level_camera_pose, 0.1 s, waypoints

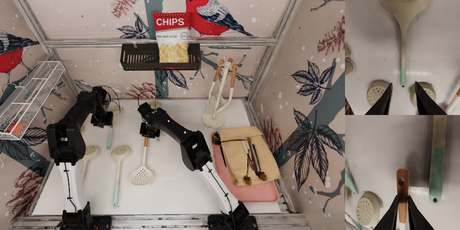R -144 834 537, -31 94 16, 95 32 -1, 20. L -360 782 568, -1 100 10, 100 1 6, 41. Camera 874, 0 77 64, 100 0 0
R464708384469594516595532499020 L410696392499600510600501506041

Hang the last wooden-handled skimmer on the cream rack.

R467689385465591523593536501000 L410696392499600509600501505042
